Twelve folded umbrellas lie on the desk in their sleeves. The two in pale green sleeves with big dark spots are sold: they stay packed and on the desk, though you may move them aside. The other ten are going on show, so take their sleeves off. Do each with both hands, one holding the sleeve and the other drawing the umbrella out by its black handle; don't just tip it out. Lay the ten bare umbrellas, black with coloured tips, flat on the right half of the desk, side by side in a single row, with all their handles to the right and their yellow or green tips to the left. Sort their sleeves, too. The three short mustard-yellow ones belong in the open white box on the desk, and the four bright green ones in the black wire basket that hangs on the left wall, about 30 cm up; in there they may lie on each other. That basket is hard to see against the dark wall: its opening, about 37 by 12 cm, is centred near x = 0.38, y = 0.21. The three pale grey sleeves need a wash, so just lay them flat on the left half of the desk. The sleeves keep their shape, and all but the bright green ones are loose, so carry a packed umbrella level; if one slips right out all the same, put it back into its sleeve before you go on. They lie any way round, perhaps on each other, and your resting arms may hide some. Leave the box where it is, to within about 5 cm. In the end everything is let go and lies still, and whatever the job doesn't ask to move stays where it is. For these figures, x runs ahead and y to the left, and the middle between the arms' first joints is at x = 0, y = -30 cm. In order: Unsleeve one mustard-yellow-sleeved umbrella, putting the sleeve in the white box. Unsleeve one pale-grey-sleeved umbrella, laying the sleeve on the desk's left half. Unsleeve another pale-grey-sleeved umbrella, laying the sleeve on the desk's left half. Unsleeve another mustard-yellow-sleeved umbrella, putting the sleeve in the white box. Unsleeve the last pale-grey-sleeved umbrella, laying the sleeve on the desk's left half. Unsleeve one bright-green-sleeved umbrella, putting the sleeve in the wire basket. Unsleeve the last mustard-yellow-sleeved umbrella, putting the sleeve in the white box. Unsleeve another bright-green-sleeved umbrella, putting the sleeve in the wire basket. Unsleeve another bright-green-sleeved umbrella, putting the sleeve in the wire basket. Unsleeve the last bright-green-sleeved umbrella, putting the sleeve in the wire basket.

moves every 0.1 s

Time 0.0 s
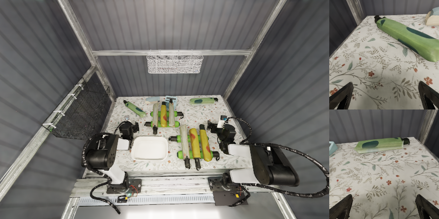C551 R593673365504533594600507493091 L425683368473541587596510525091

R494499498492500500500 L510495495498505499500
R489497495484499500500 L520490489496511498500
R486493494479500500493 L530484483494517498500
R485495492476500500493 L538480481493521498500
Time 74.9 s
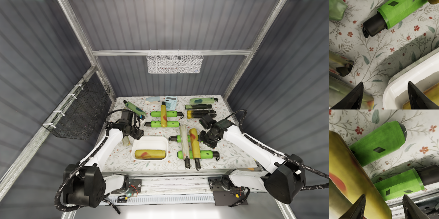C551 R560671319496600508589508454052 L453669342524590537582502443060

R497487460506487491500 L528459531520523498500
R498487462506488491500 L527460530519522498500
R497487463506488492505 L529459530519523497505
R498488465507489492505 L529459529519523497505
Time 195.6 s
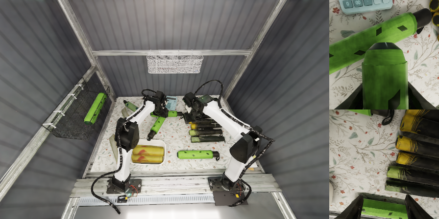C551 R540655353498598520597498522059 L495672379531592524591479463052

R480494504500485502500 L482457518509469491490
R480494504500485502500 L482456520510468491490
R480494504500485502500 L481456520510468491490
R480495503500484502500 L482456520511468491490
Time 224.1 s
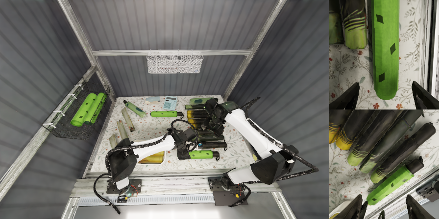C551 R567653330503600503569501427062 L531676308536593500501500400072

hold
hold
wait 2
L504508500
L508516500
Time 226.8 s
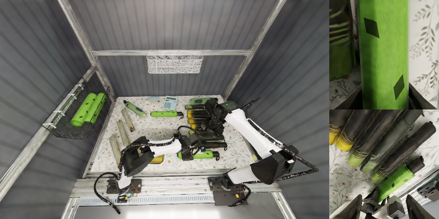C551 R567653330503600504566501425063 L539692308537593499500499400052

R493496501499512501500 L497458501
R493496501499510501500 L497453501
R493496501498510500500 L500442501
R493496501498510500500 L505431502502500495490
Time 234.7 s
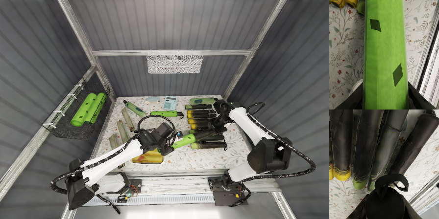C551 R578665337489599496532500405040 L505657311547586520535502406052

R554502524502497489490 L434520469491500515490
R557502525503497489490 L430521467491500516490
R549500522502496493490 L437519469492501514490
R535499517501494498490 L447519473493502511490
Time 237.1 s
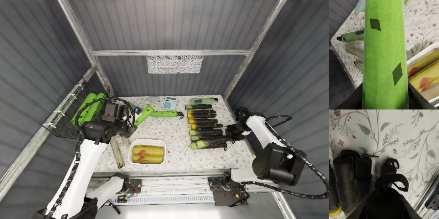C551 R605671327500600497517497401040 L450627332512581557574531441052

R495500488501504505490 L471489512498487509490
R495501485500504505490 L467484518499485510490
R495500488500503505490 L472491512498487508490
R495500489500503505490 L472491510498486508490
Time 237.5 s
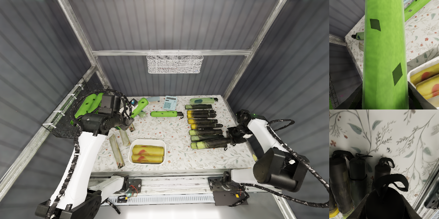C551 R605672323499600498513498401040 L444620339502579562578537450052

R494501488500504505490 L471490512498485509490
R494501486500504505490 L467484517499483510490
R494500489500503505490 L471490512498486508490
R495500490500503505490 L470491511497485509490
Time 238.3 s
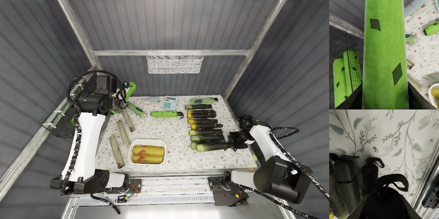C551 R605673316498600498507498400040 L433605354480571567583549473052

R494504491500503505490 L464494506495485510490
R494506489500503505490 L458488511496483511490
R495503492500502505490 L466494507495486510490
R495504494501502504490 L462501501493488511490
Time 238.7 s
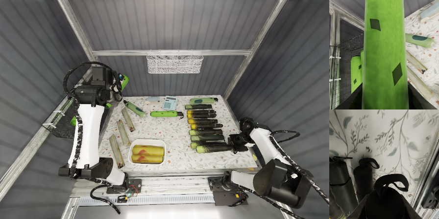C551 R605675313497600498504498400040 L425598360468567567582555484052

R495506495501502504490 L456504495492489511490
R494509493500502505490 L447501496493488513490
R495506495500502505490 L459503496493491511490
R496506498501502505490 L461503498493493511490
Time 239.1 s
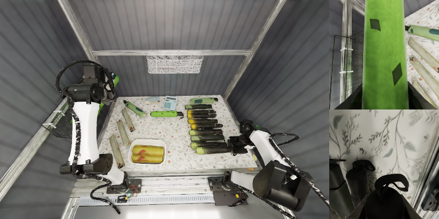C551 R605678311497600498502498400040 L413597360457565563579561491052

R495507499501501504490 L458502500494494511490
R495509498501501504490 L453499501495493512490
R495511498501501504490 L450498501496493512490
R495511499501501504490 L451497503496494513490
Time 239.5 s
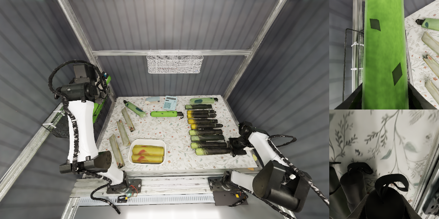C551 R604682310497600498501498400040 L400595360449561560574567495052

R496509501501501504490 L458498502496494511490
R496510502501500504490 L457499503495494511490
R496512502501500504490 L455499503495494510490
R496510501501500505490 L462501502495494508490
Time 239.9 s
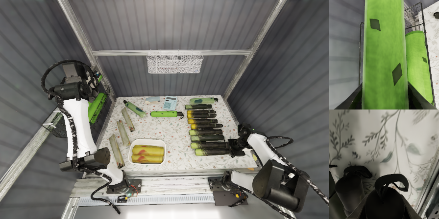C551 R604685310497600499501499400040 L388593361441556558568573498052

R496511501500500505490 L463509501494493504490
R496511502500500505490 L467516501492493501490
R495510502500499505490 L472517499492493500490
R494511501499499505490 L477525498491494496490
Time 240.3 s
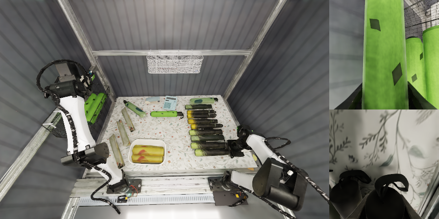C551 R605688310497600499500499400040 L379593363437556554567574502052

R495510501500499505490 L485530495490495494490
R495510501499499505490 L487531494490494492490
R494508501499499505490 L489529493490494493490
R495506501499499505490 L491528494491495493490
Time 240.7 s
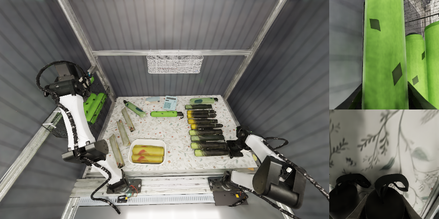C551 R605690310497600499500499400040 L376598363439560551570571501052

R494506500500499505490 L492527492491495493490
R494506499499499505490 L492526492491495493490
R494506499499499505490 L492526492491495493490
R494506500499499505490 L493527493491495493490
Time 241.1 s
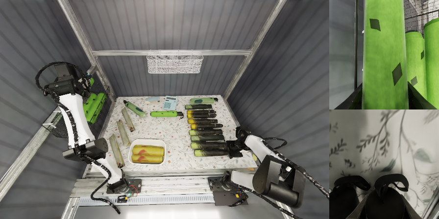C551 R605691310497600500500500400040 L375600363440564549573568501052

R494506500499499505490 L493527492491495493490
R494506499499499505490 L493526492491495494490
R494504499499499505490 L493525493491495495490
R494503499499499505490 L493524493491496496490
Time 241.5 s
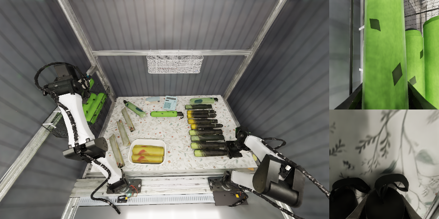C551 R605693310497600500500500400040 L375602363442566547575566501052

R494502499499499505490 L494522493491496496490
R494502499499499505490 L494521493491496497490
R495501499498499504490 L495521493491497497490
R496500499499499503490 L496518494492497498490
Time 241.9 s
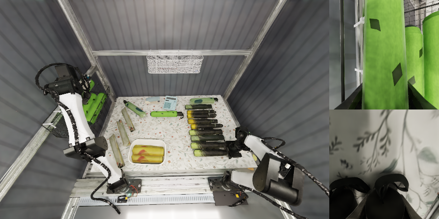C551 R604693310495600499500499400040 L374604362443569544577564500052

R497499499 L497513495494498499490
R499498499 L498507496496498499490
L498502497
L499499498
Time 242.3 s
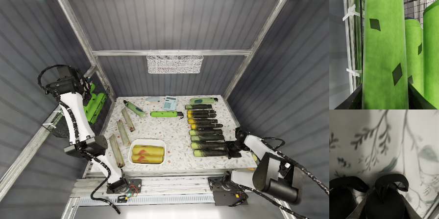C551 R603693310493600499500499400040 L373607362443571540578563499052

L500498498
L501499498
R501499502 L501498498
R501499502 L501498498
R501499502 L501499498
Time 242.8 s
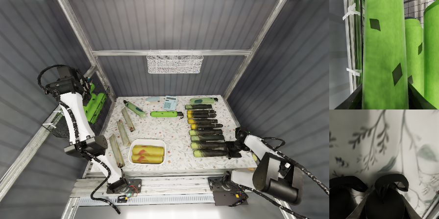C551 R603693310493600498501498400040 L373607362443572540578563499052

R501499502
R501499502
hold
hold
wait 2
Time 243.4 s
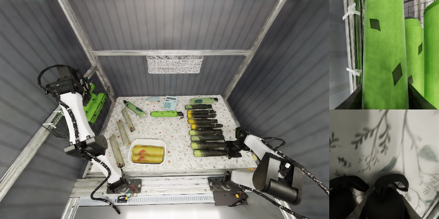C551 R603693310493600499501499400040 L373607362443572540578563499052

R500500500500500500514 L500499499501500501514
R500500500500500500511 L501499499501500500511
R500500500500500500510 L501499500500501500510
R502501499 L500495502
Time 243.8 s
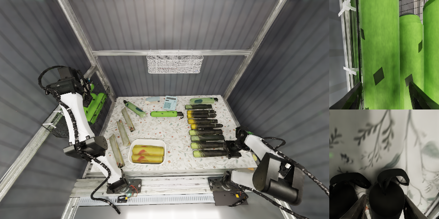C551 R602692311491600500501500400050 L373608361443572539578563498063

R502502498 L500495502
R503502498 L500497503
R503499498 L503491499503503500500
R503495498 L507484496506505500500
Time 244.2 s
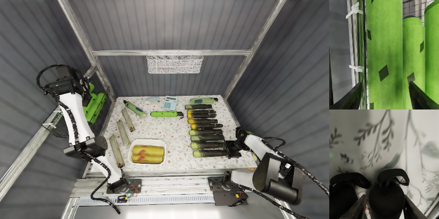C551 R602692311491600500501500400050 L373606361442571541577564499063

R502490498 L519482492508508499500
R502485499 L532477489510510499500
R502486499 L535476491511511500500
R502484497 L540485498509510500500
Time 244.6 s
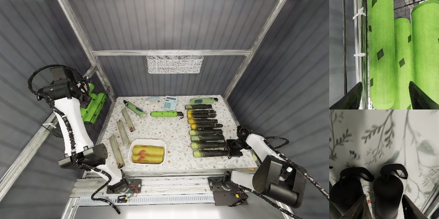C551 R603688311491600501501501400050 L381600354445568549577563498063

R501482496 L544499506506509498500
R501479496 L546511509503508497500
R500483496 L533511509502505497500
R498484497 L531508506503503497500
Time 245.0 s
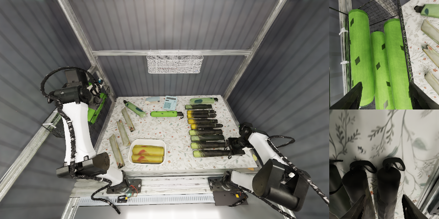C551 R603682312492600501501501400050 L395603356453569555578561490063

R495483499498500499500 L533504504504502498500
R493480502499500499500 L540507501503503498500
R494484502 L532505501503502498500
R491487503500500499500 L529507502503502498500
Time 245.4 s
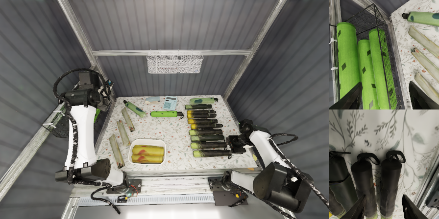C551 R601677313492600502502502400050 L407605356458570558579560485063

R487490506500500499500 L530510504503502498500
R484488510501499499500 L538515505502505497500
R489491509 L531510505503504498500
R487492511502501499500 L525514509503507497500
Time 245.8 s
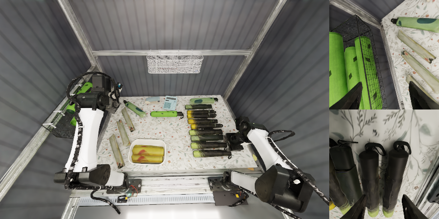C551 R597674316492600503505504400050 L418609356464571560578558479063

R484494513502500499500 L523519513503510496500
R482494515503499499500 L525523516503512495500
R481493518503500499500 L529526521503517495500
R480494521503501499500 L531527525503521494500
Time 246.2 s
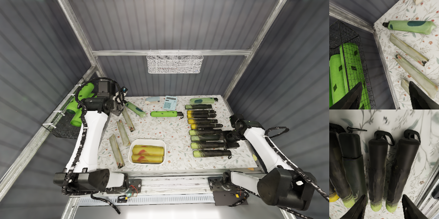C551 R591671320492600506509507401050 L423618359472573562578555471063

R483495520503501499500 L527521522503520495500
R483495521504501499504 L528521524503521495500
R482495522505501499500 L531522525503523494500
R484495521505500498500 L527522522503520495500
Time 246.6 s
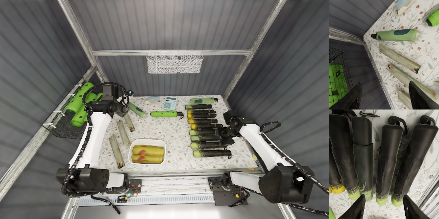C551 R584669325492599509512510401053 L430626364487574566574551456063

R483495523505500498500 L528526522501522495505
R482494525505501498500 L529530524501523495505
R484495523505501498500 L526529523500520495500
R482495524505500499500 L527534523499521495500
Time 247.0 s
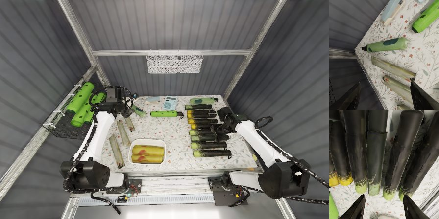C551 R578666330492599512514513402054 L437633369503575566566548443068

R481495524505500499500 L528534524498522495500
R483496523505500499500 L525530520499520495500
R481495524506500499500 L526534520498521495500
R481494524506500498500 L528535519498523495500
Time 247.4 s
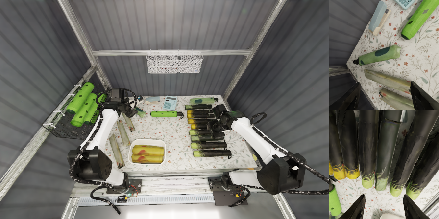C551 R572664335491598515517517403054 L443642374517576563557545431068

R482495523505500498500 L526531517498521495500
R481495524506500499505 L527534517497522495500
R480495525506500499505 L529533518497523495500
R482496523505500499500 L526527517499521495500
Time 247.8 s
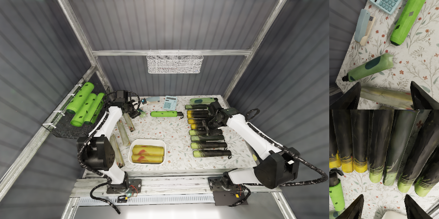C551 R566662340491598519519520404058 L449653379530579554544539419068

R480495525506500499500 L529526518499522495505
R480495525506500499500 L531526518499523494505
R481496523505499499500 L530521517499521495500
R480495524506499499500 L530527514498522495500
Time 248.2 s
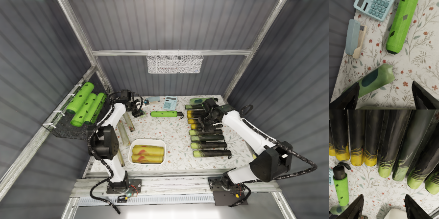C551 R560660345490597522522524405058 L453660385539579548532537413072

R481496523506499499500 L531528510496522495500
R481496523506500499500 L531527508496521495500
R486498518505500499500 L524522502495516496500
R488499517504501499500 L522520498495515496500
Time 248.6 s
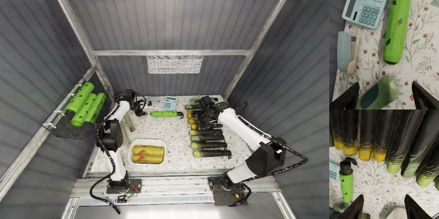C551 R555658350490596526524527407058 L459667390548579539516535408072

R490499515504501499500 L520517498495513496500
R489499516504500499500 L520517499495513496500
R490500514503500499500 L518519497494511496500
R491501513503500499500 L518519495494510496500
